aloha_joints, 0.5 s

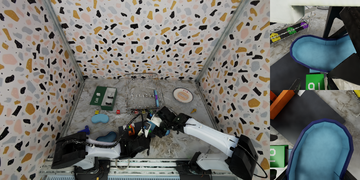R joints 45 77 53 -44 -5 -11, 200 -84 112, 21 32 -92, 84 -54 0, 68. L joints -77 82 33 15 -34 -29, 171 -27 120, 71 -54 -46, -56 -82 12, 36. Camera -110 67 870, 64 -1 -77, 1 -100 2
[-1.351, 1.434, 0.567, 0.268, -0.602, -0.503, 0.39, 0.783, 1.349, 0.927, -0.775, -0.093, -0.185, 0.73]

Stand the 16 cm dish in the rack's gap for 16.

[-1.418, 1.307, 0.538, 0.105, -0.659, -0.567, 0.39, 0.787, 1.350, 0.929, -0.771, -0.065, -0.173, 0.59]
